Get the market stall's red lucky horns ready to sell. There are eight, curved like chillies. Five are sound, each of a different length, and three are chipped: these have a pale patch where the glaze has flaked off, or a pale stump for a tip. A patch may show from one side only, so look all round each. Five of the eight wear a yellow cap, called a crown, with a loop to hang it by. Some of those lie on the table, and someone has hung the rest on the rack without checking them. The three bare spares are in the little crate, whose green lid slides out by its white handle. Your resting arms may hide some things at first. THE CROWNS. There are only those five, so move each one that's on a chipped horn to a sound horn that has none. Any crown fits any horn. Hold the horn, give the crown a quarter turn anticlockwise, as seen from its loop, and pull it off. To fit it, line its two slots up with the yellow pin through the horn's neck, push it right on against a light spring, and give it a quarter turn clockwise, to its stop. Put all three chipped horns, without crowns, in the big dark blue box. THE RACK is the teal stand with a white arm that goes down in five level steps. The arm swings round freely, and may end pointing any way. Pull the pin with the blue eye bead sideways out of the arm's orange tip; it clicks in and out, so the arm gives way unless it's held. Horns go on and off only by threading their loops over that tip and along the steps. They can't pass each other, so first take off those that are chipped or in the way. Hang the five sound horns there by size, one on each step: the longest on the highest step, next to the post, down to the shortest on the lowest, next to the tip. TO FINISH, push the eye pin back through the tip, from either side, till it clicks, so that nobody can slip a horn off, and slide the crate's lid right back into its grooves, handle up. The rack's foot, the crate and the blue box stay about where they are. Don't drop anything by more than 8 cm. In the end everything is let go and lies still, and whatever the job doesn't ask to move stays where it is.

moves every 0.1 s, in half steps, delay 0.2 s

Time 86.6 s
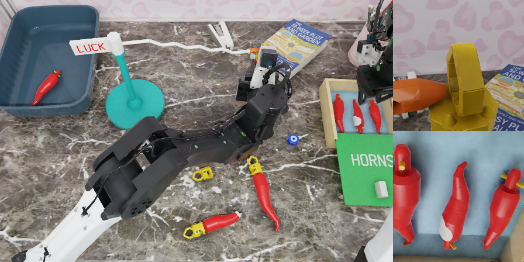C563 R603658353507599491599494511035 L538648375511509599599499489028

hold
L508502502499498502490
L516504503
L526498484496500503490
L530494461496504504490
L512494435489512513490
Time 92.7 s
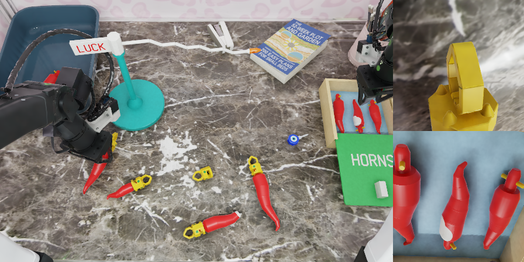C563 R603658353507599491599494511035 L445674321520598494591479463029

L501494494
L500496500
L498496504
L499496506
L499496506
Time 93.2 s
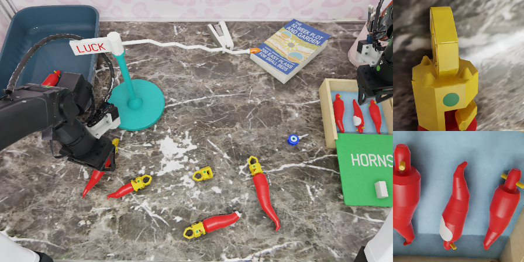C563 R603658353507599491599494511035 L445674318521597489591476465048

L499496506
L498482499499500502500
L496466489496500503500
L497442492
L496428494
L498436504502500501500
L499454506502500501500
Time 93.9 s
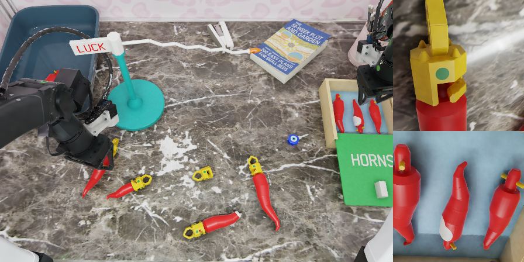C563 R603658353507599491599494511035 L445669317521597488591476465048

L498478499
L497490496
L497496496
L497496501
L498496504
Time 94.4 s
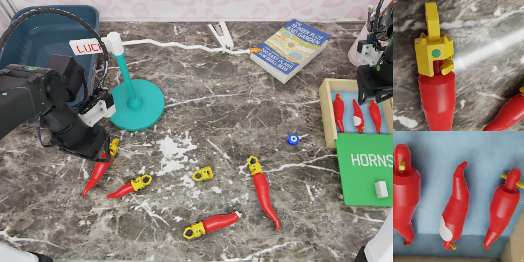C563 R603658353507599491599494511035 L445662318521597489590476465048

L498496504
L498498504
L498498504
hold
hold
